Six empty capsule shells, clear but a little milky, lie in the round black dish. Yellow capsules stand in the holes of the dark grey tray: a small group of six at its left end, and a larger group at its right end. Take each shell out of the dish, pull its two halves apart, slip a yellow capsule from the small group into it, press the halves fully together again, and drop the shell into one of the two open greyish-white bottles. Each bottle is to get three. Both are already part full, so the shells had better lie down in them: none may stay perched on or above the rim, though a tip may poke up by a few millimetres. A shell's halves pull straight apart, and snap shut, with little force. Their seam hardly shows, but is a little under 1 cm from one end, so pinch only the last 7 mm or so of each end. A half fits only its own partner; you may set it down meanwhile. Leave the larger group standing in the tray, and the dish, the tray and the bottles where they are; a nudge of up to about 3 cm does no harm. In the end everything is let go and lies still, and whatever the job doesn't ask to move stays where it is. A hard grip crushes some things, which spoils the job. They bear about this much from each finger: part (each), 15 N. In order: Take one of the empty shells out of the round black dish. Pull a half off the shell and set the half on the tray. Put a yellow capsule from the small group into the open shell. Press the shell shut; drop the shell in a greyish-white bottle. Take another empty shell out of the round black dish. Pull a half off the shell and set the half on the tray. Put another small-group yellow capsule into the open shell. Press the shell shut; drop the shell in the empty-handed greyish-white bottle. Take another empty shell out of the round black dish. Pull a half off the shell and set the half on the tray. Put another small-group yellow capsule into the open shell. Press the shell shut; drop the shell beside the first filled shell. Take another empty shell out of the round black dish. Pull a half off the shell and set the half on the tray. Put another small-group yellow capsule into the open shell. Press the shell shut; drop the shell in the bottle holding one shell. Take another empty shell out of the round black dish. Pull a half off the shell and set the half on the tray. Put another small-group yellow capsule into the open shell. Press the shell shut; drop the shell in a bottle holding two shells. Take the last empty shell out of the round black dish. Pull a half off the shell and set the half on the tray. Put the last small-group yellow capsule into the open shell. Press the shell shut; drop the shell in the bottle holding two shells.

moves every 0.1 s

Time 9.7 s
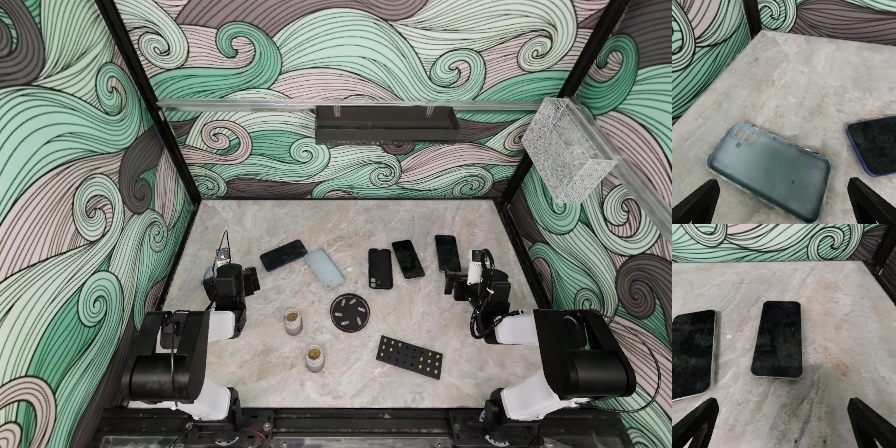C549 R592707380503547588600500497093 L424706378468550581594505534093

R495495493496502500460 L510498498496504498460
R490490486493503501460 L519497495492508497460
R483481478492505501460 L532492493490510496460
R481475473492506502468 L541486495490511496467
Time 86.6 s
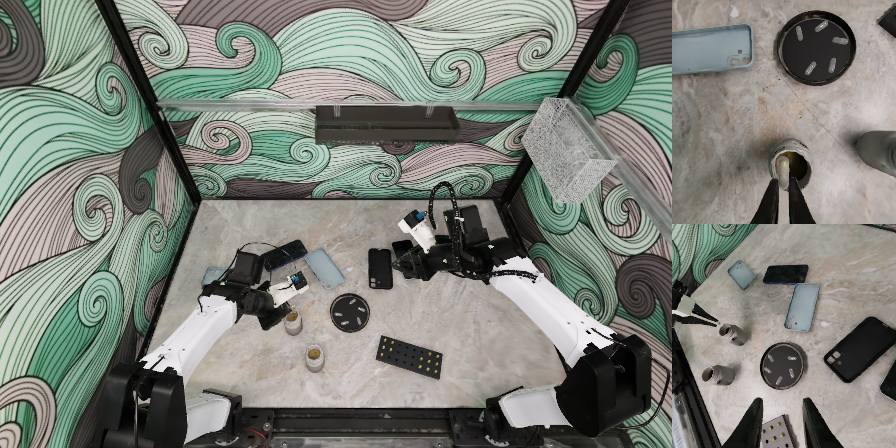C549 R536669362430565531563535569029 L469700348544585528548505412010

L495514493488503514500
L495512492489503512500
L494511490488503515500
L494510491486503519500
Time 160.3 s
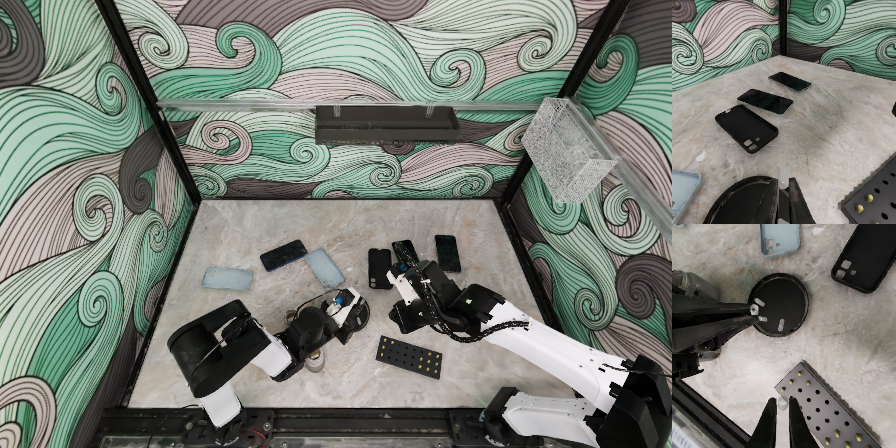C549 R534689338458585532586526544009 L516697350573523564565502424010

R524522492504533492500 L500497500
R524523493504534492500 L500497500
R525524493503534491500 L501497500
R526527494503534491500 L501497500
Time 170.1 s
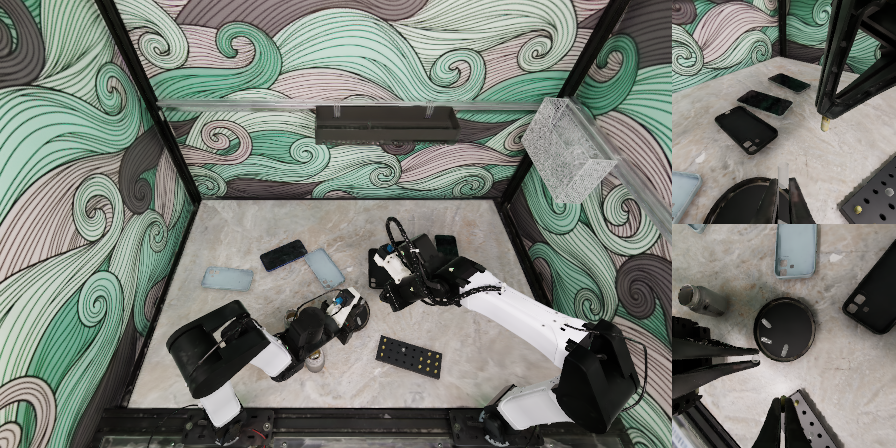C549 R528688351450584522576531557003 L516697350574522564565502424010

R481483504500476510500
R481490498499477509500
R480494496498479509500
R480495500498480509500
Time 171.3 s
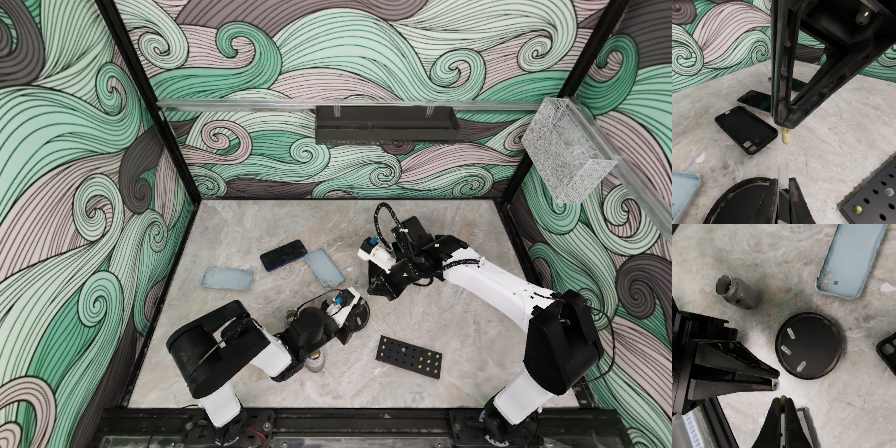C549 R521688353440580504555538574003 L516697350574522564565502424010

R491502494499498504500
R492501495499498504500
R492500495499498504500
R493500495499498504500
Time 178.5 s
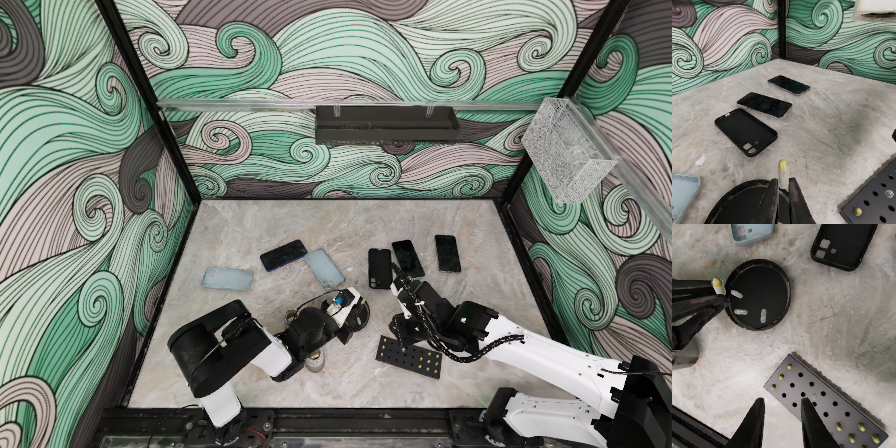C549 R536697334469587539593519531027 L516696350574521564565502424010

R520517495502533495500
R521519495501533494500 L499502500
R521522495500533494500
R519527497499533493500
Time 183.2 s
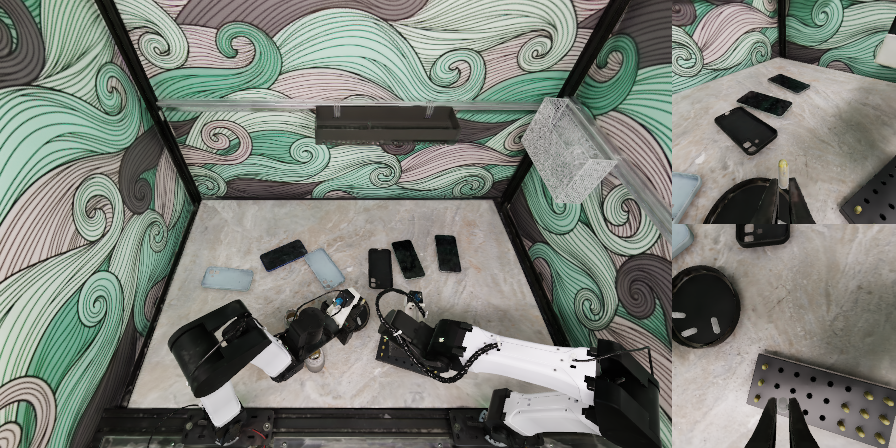C549 R540705331490587548599514496009 L516697350574522564565502424010

R480473506500470507500
R475472510500469509500
R470468514501468511500
R465465518502467514500
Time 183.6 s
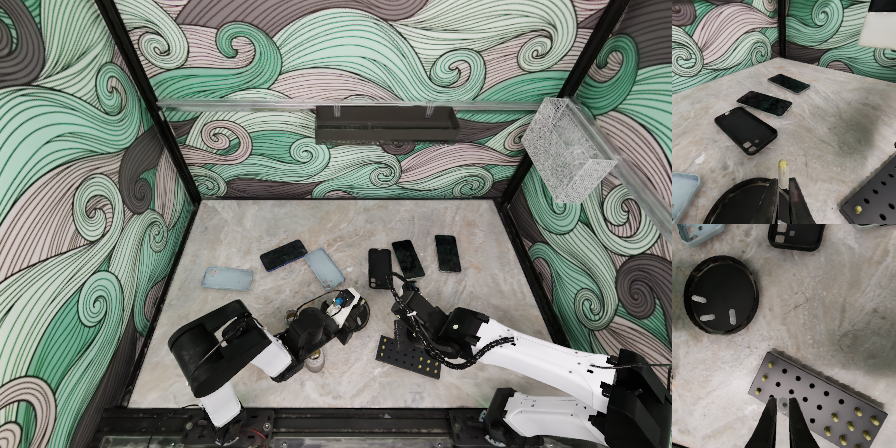C549 R540700334478588542597516517009 L516697350574522564565502424010

R463463520502466515500
R462465521502466515500
R462467522502466515500
R462469522502466515500
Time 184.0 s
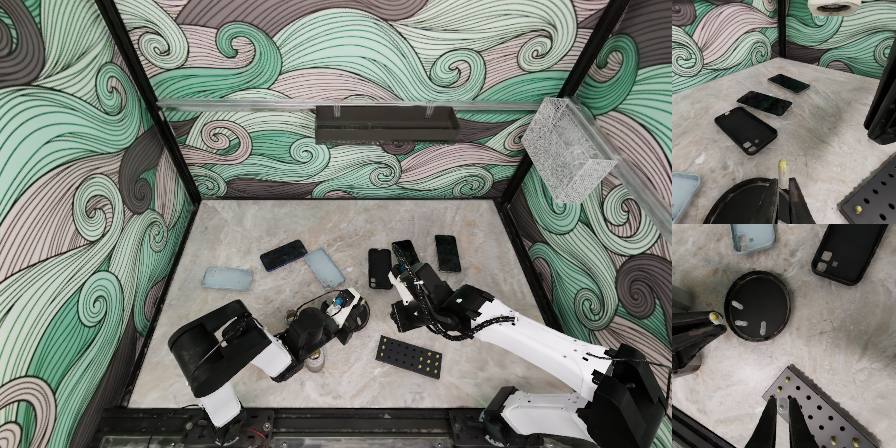C549 R535695342463587532589524538009 L516697350574522564565502424010

R463468522502466516500
R463469521501465516500
R466471518501467515500
R471476510501473513500
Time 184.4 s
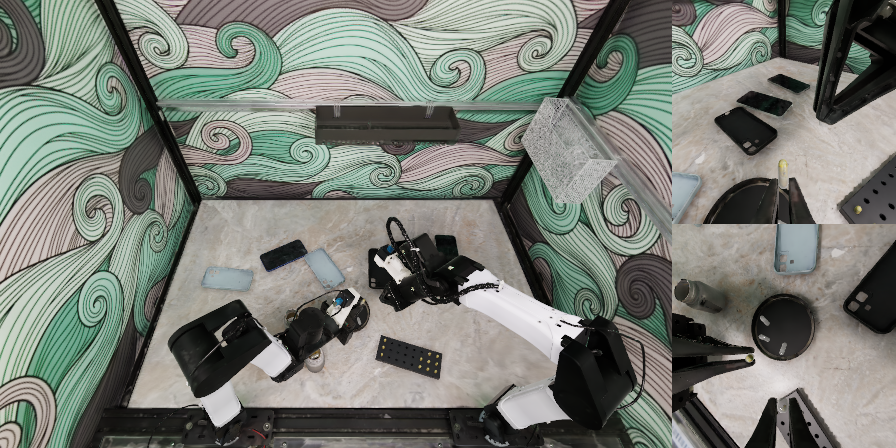C549 R528690351450584520575531558009 L516697350574522564565502424010

R473481504500475513500
R473484501500477512500
R474486504500478512500
R477486503500482512500
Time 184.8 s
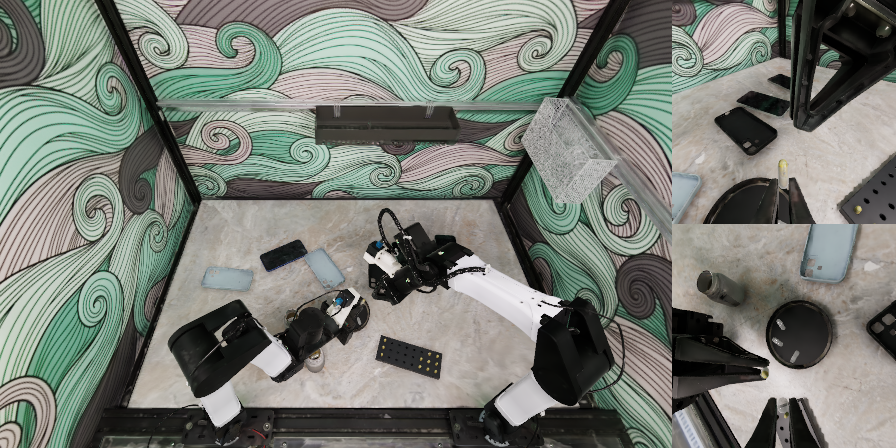C549 R524690352444583508563536569009 L516697350574522564565502424010

R481487500501487511500
R483488498502491510500
R482490497502493509500
R482492498502493509500
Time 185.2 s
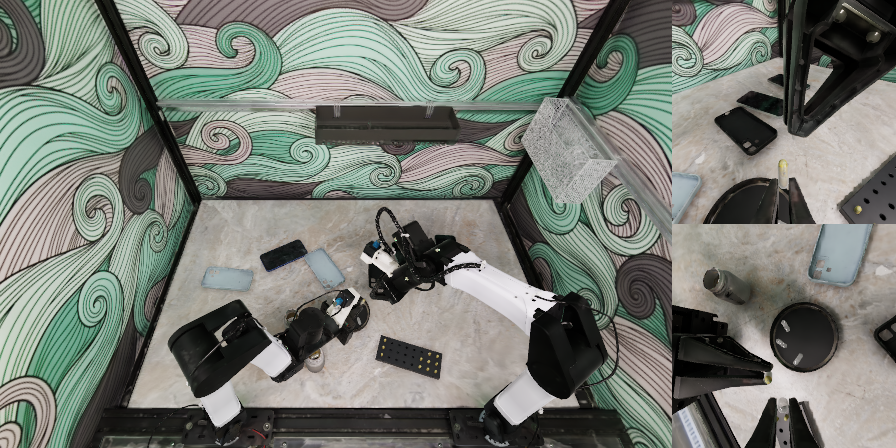C549 R523691352443582505560537571009 L516697350574522564565502424010

R482493498502494509500
R483495498501494509500
R484495497501494508500
R485494498501495508500
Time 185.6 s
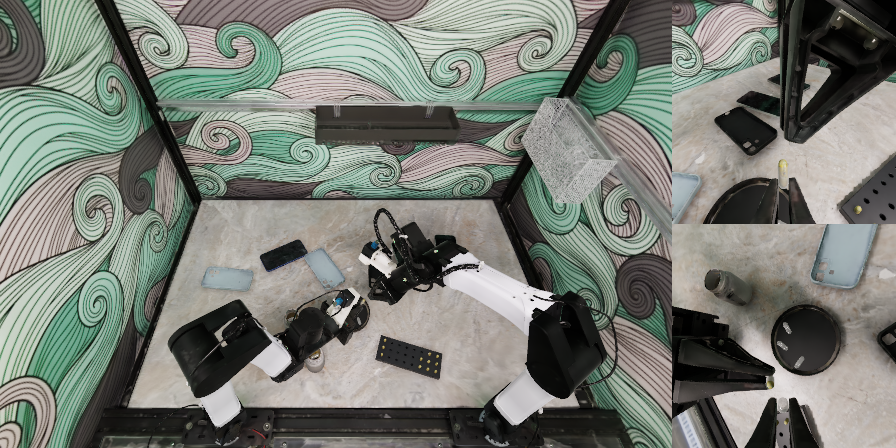C549 R522691352442581506559537572009 L516697350574522564565502424010

R486493498501495508500
R487493498500495508500
R487492499500495508500
R487492499500495508500
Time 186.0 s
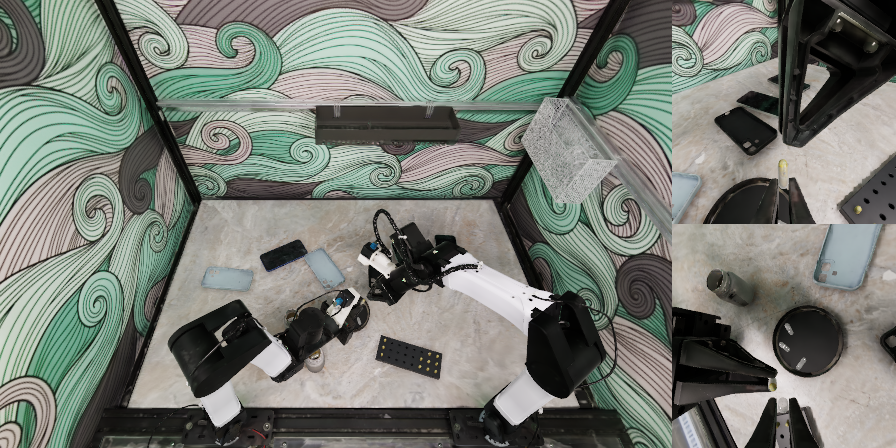C549 R521691352441581505558538572009 L516697350574522564565502424010

R488492499501496507500
R491493499501497506500
R494494499501497504500
R497497499
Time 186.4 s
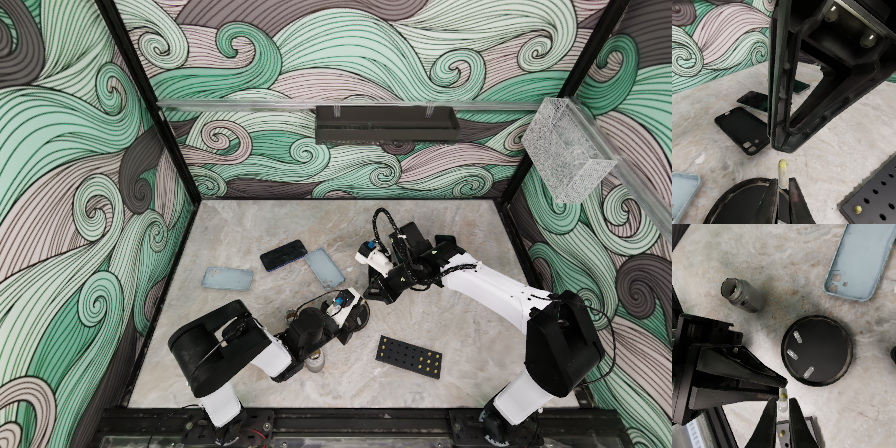C549 R518690352437577503554541574009 L516697350574522564565502424010

hold
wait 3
L500499500
L501498500500500498500
L501495500
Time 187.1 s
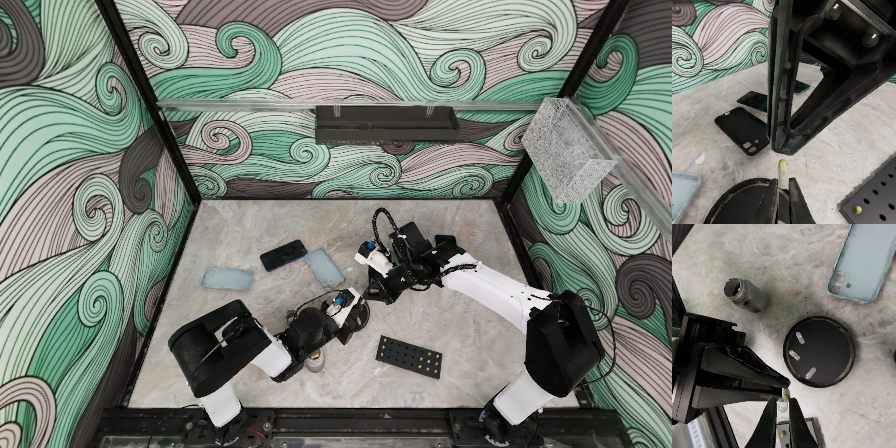C549 R518690352436577503553541575009 L516697350574521564565502424010

L501493501501500497500
L501490501502500496500
L502487501503500495500
L502489501503500496500
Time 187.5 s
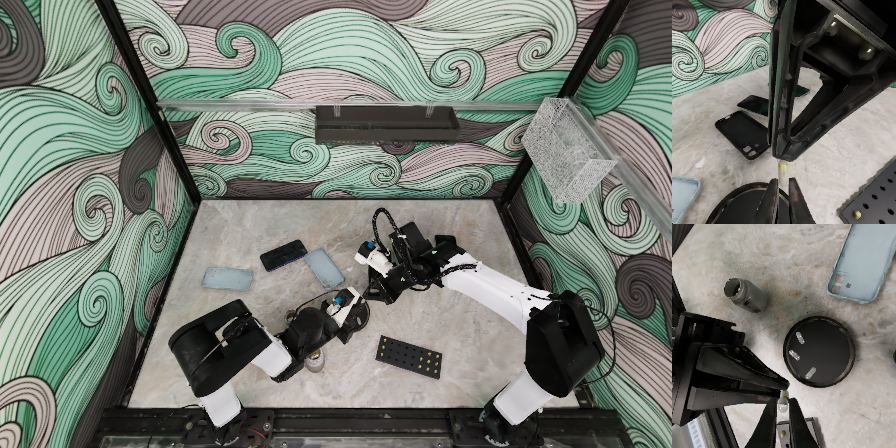C549 R518690352436577503553541575009 L516696350574519564565501424010

L501492501502500497500
L501492501502500497500
L501492501502500497500
L501494500
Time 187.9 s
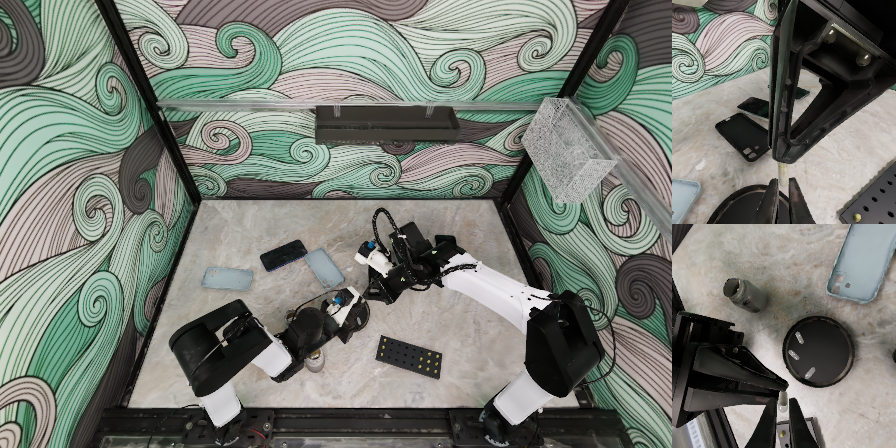C549 R518690352436577503553541575009 L516695350575518564565501424010

L501494500
L501494500
L500494501
L500495501
L501495501
L501496500
L501497500
L500497500
L500497501
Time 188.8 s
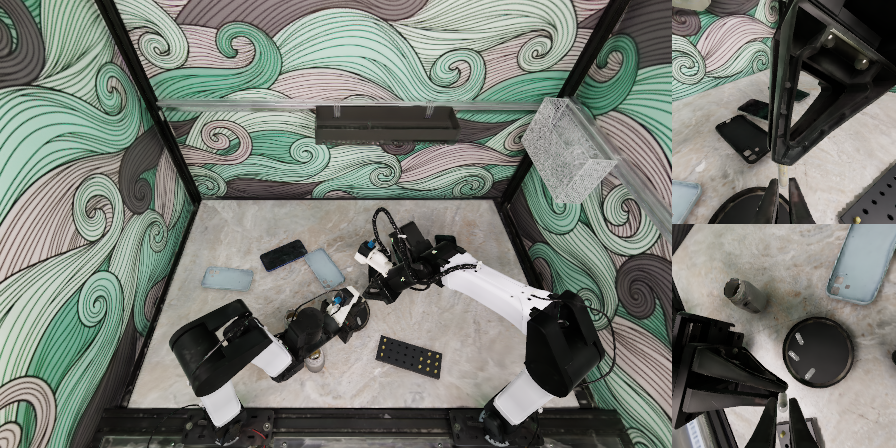C549 R518690352436577503553540575009 L516694350575517564565501424010

L500497500
L501498500
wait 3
L500503500
L500505500498500502500
L499507499498500503500
L499509499497500503500
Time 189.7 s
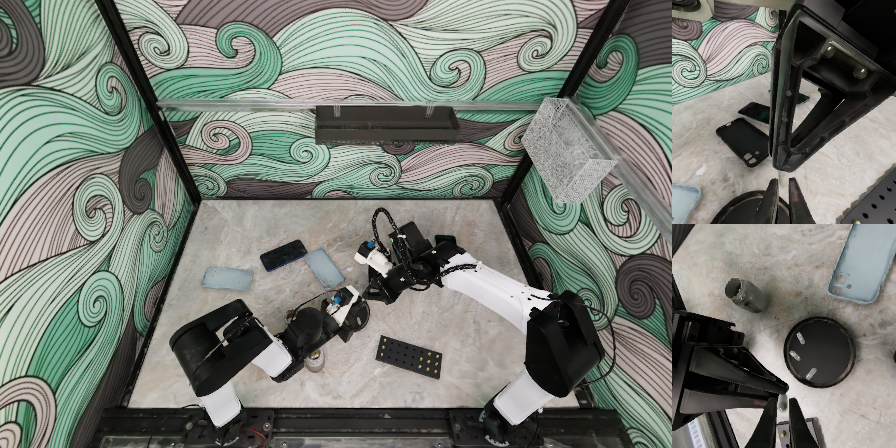C549 R518690352436577503552541575009 L516693350575516565565501424010

R501500500500501500521 L499509499497500503500
R501500500500501500521 L499509499497500503500
R501500500500501500512 L499509499497500503500
L499509499497500503500
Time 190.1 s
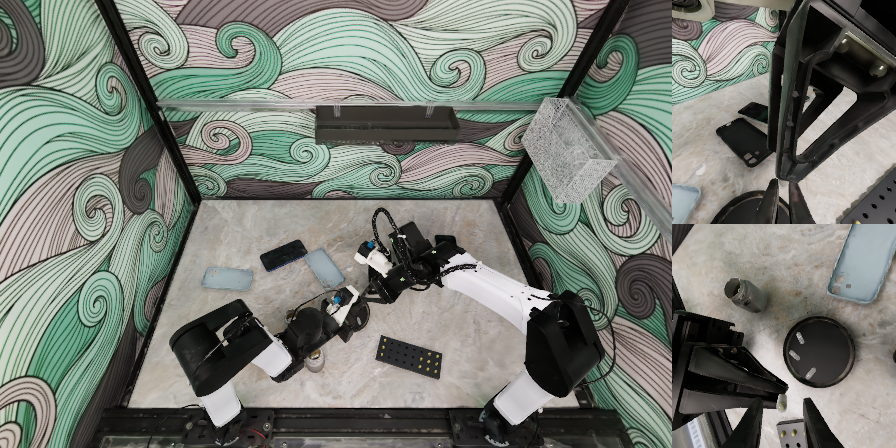C549 R518690352436577503553541575029 L516693350575516565565501424010

L499509499497500503500
L499508499497500503500
R500498499 L498512499497500504500
R500496499501500501500 L498513499496500505500
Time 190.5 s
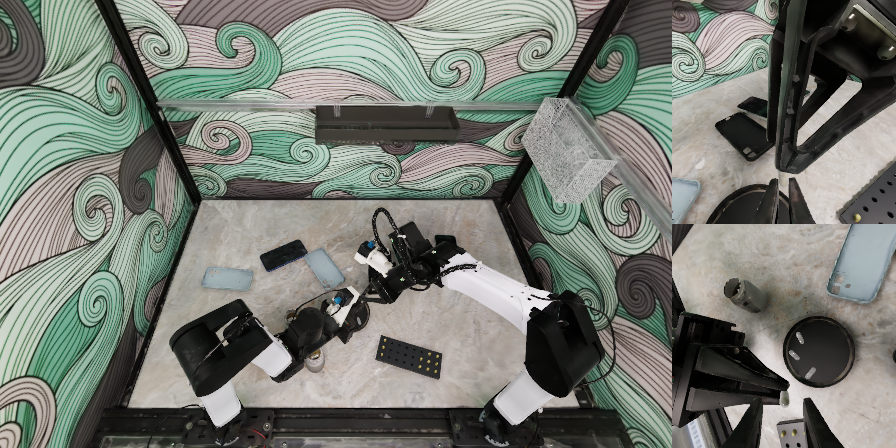C549 R518690352436577503553541575029 L516696350574519564565501424010

R500489499503500502500 L498513498496500505500
R501483499505500503500 L498514498496500505500
R501469497508500506500 L493508498496501505500
R502457496511500508500 L487504499496501506500
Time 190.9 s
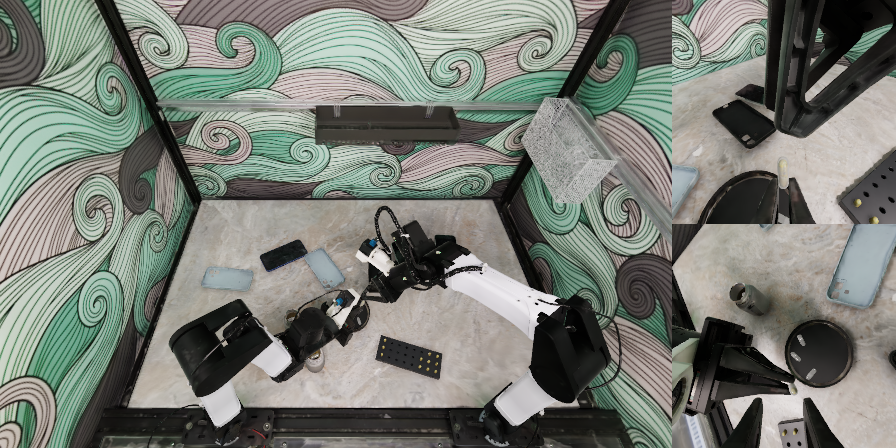C549 R518687351435576505552539576029 L515699349573525563565501424010

R508452500513502508500 L479501498494502508500
R514452504513504508500 L472501497492503510500
R514466506509504506500 L476508494492504511500
R522477515507508504500 L470516490489506515500
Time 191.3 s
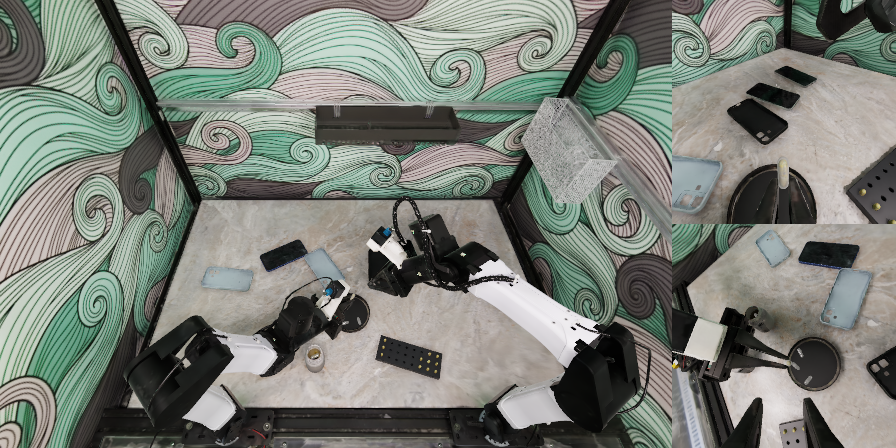C549 R522672352429569518552533579029 L508694351572531562565500424010

R527484521505510503500 L464521488486508519500
R527487521504510502500 L464517489487507517500
R525490519503509502500 L464513488487508517500
R523492517502508501500 L463516485485510519500
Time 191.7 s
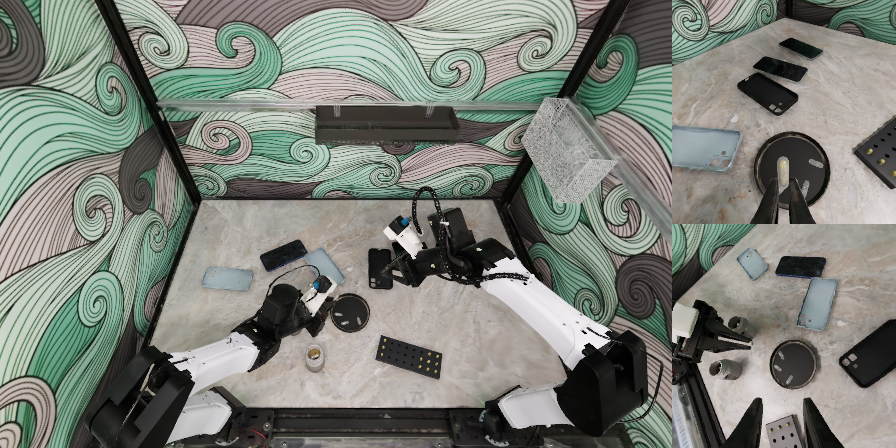C549 R530670359431567527560532573029 L496695351568546557563501423010

R519494514502507501500 L466517485486509518500
R515494511502505501500 L464515483486510518500
R511494508502504501500 L462516480484511519500
R508494506502503501500 L465514482486510516500
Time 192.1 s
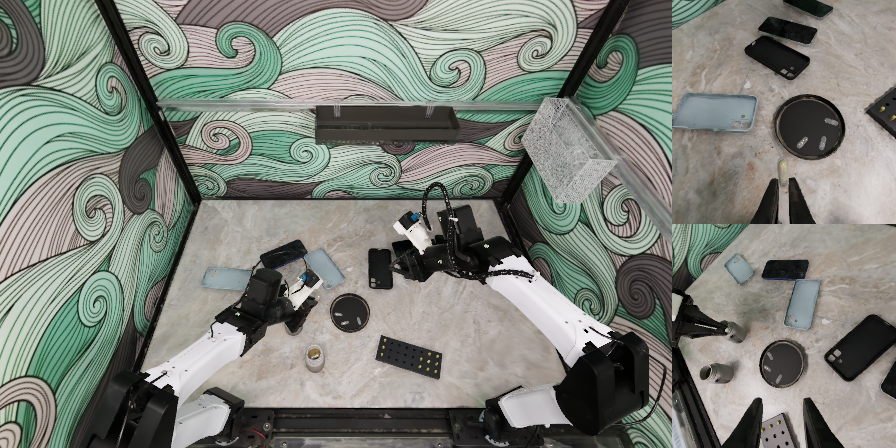C549 R535670362433567531564533569029 L484696352561563549561503420010

R506494504 L466512481486511515500
R503494502 L469513478487511515500
R502494501 L470512480487510514500
R502494501 L480512481489509510500
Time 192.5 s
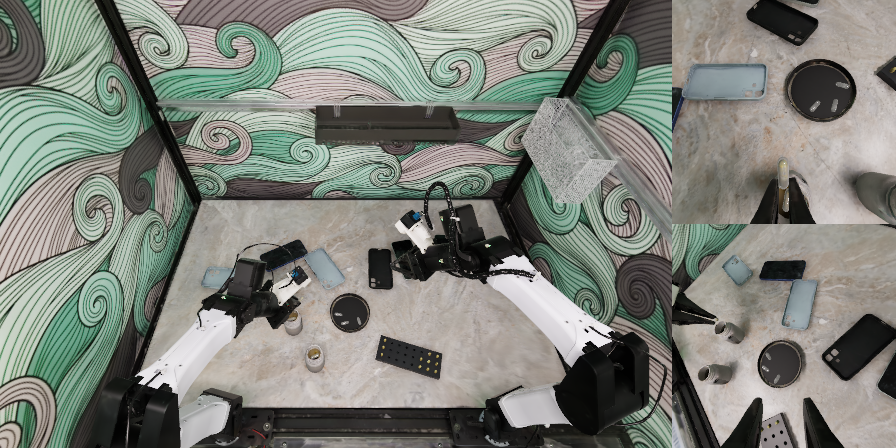C549 R535670362433567531565533569029 L475696351554573541557504418010

R502493501 L483515481488509511500
R502494501 L485514483488508511500
R501495501 L485512487489507511500
R500497501 L485511489490506511500
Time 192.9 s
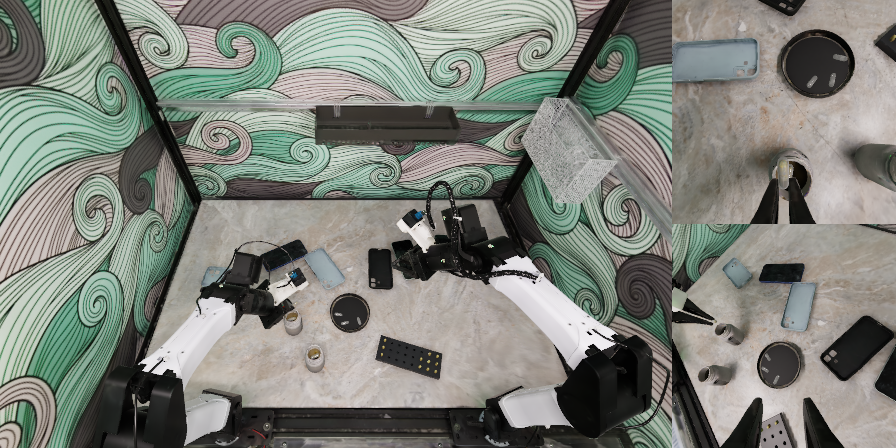C549 R536669362433567533565532569029 L470698349549582531551503414010

R499498501 L488511489492504508500
L491512489491504510500
L493514490491504513500
L495515492489505515500
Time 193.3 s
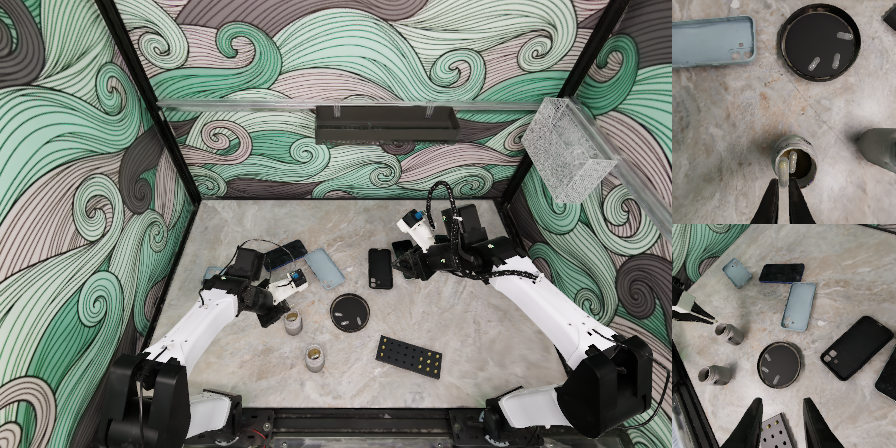C549 R536669362433567533565532569029 L468700349543586526549502413010

L496513491491504513500
L495512490489504516500
L494512489488505519500
L494510490489504516500
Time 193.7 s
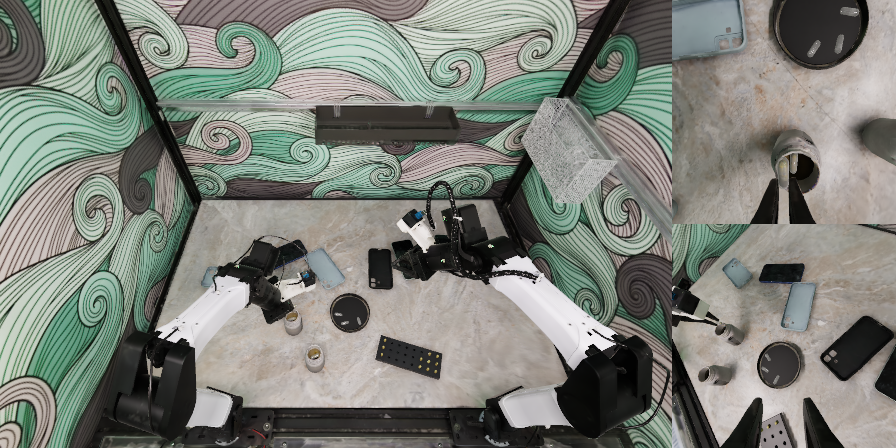C549 R536669362433567533565532569029 L470702350531593518543503410010

L492510488491502512500
L490508486493500508500
L492507487494500505500
L494506489494501504500
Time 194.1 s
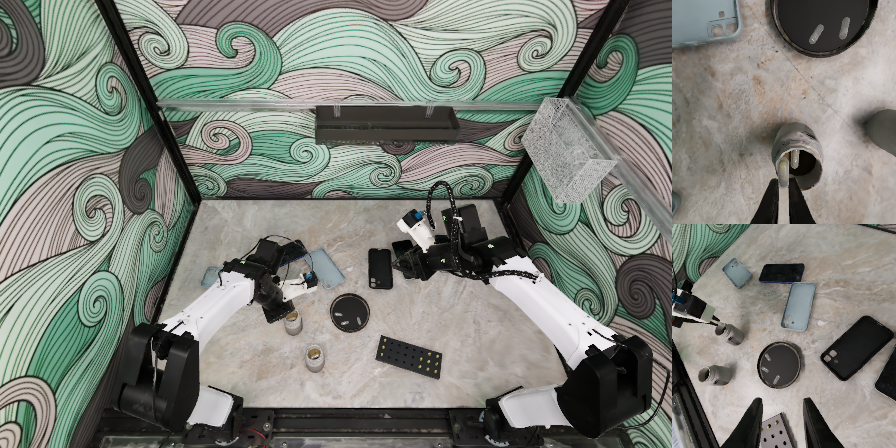C549 R536669362433567533565532569029 L469703349526595516542504409010

L495505489495501503500
L496505490495501503500
L498503493497501502500
L499502496
